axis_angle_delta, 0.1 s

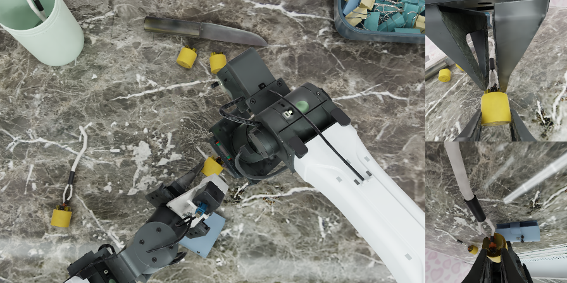R 304 -29 110, -10 36 -93, -79 -60 -15, 17. L 278 -1 88, 72 -56 -41, -67 -70 -24, 32. Camera 225 4 768, 16 -2 -99, -1 -100 2

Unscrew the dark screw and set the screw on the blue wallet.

right position: 0.1 -0.1 -0.1; rotation: -0.78 -0.30 -0.55 0.8; gripper: 1.7
left position: 0.0 0.0 0.0; gripper: 0.0
